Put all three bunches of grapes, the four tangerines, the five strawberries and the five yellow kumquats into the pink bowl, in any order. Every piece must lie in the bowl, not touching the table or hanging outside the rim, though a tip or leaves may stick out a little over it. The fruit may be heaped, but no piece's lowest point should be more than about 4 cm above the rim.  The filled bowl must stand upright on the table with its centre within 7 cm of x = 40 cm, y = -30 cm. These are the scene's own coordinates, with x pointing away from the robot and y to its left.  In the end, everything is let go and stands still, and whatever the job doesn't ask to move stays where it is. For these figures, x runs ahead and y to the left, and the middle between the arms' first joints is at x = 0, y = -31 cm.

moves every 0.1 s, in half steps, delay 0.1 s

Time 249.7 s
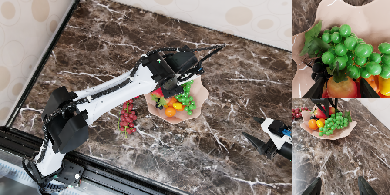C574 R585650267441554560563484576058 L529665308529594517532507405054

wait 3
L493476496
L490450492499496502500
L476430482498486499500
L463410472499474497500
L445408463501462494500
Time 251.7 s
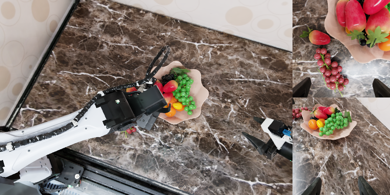C574 R585650267441554560563484576058 L498657283513595529589502454093

L465478492507466492500
L465480492506472494500
L466482491505476496500
L466482488504478497500
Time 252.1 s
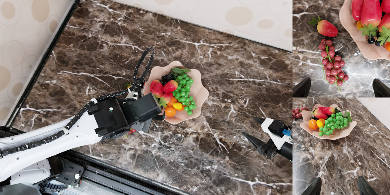C574 R585650267441554560563484576058 L493658281511594532595499469093

L467482489505482498500
L469482490504484500500
L465484490504484500500
L466482491504484500500
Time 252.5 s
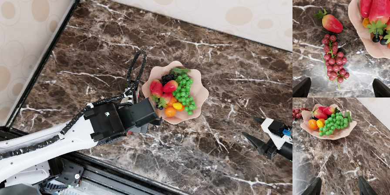C574 R585650267441554560563484576058 L491658279510594533597498477093

L466484491504486500500
L472482493503490502500
L476482498503494502500
L479482500503496502500
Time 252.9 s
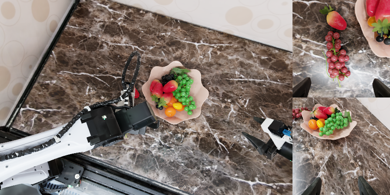C574 R585650267441554560563484576058 L489658278509594533598497482093

L479482500
L479482500
L479482500
L481484501
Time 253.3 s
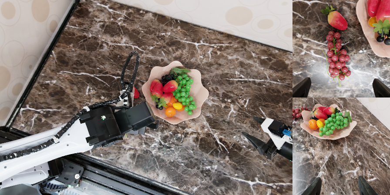C574 R585650267441554560563484576058 L489657278509594534598496483093

L486492501
L491500500
L497502501
hold
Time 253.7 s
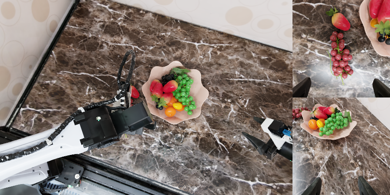C574 R585650267441554560563484576058 L487656278508593535599498483093

hold
hold
L503526506
L503552511
L507576516
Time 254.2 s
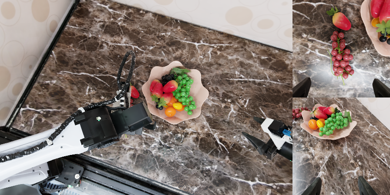C574 R585650267441554560563484576058 L486657277507593535599498484093

L513584521501498498500
L522584526
L526582528504500493500
L527576529505502491500
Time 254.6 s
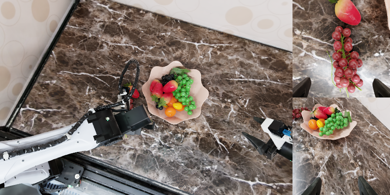C574 R585650267441554560563484576058 L484671279503594533599502486093

L526572528505502491500
L527556526503504490500
L524544523503504490500
L523526517502504492494
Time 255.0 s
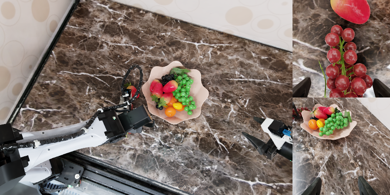C574 R585650267441554560563484576058 L485681281503594534599501487093

L519516511501504494494
L517510507500504496488
L513508505500504496488
L510508503499504497488
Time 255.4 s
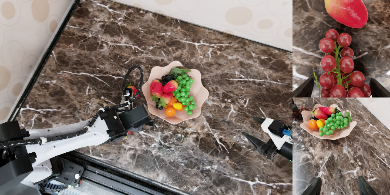C574 R585650267441554560563484576058 L487683283506593535599499487078

L510508503499504497488
L506508501498504499488
L504506500498502499488
L501504498498502499488
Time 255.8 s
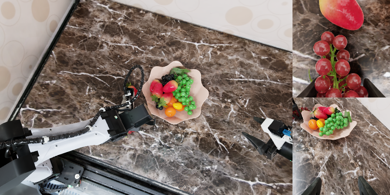C574 R585650267441554560563484576058 L488684283507593536599498485063

L501502498497500501488
L499502497498500499488
L501502498498500499488
L501502498498500499494
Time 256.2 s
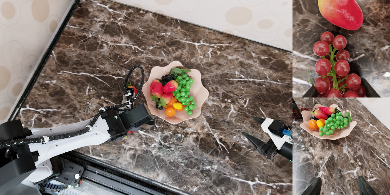C574 R585650267441554560563484576058 L488684283507593536599498485055

L501502498498500499494
L498484495498500499494
L499464490500500500504
L497432485
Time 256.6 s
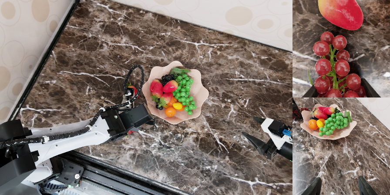C574 R585650267441554560563484576058 L488684283507593535599498485055

L497398480
L503372481
L506366481
L497408480
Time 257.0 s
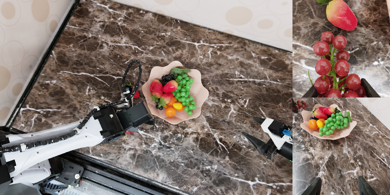C574 R585650267441554560563484576058 L488672281508593535599497484055

L488446484
L486472488500496504500
L492476493
L499474497
